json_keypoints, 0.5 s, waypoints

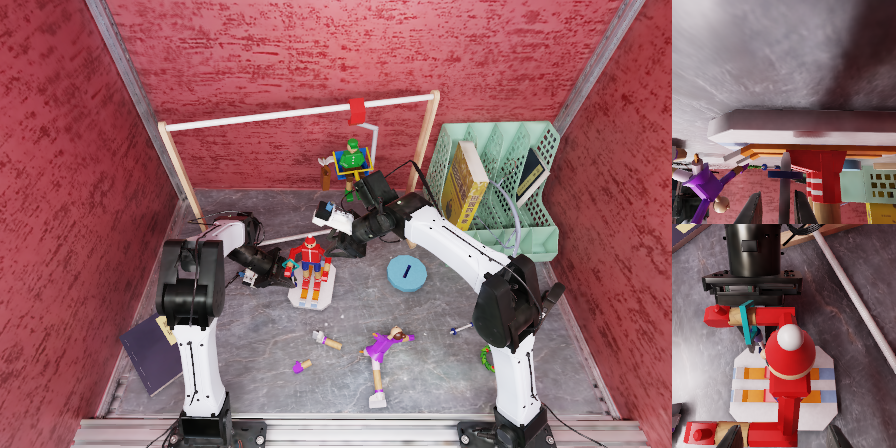R 384 72 193, 9 70 -70, 99 -12 0, 43. L 362 178 56, -10 -70 -71, 99 -14 -1, 20. Camera -119 73 890, 63 -1 -77, 0 -100 2
{"right": {"points": [373.6, -12.4, 278.1, 352.6, 76.1, 193.6, 415.2, 68.2, 193.4]}, "left": {"points": [374.0, 261.1, 141.0, 381.1, 174.9, 55.5, 342.0, 180.5, 55.8]}}

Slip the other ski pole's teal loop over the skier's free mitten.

{"right": {"points": [363.2, -55.2, 276.6, 346.5, 33.1, 191.0, 406.4, 13.5, 182.7]}, "left": {"points": [369.9, 293.1, 176.4, 375.2, 209.3, 88.4, 335.9, 214.8, 89.7]}}
